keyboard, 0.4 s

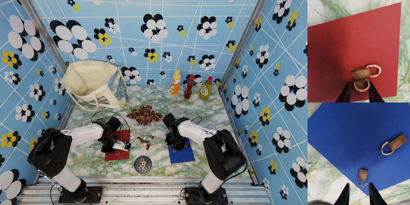R 110 840 354, -2 100 -1, 87 1 -50, 29. L -248 867 354, 0 100 0, -12 0 -99, 28. Camera 886, -1 77 63, 100 1 0

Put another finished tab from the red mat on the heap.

R> d1
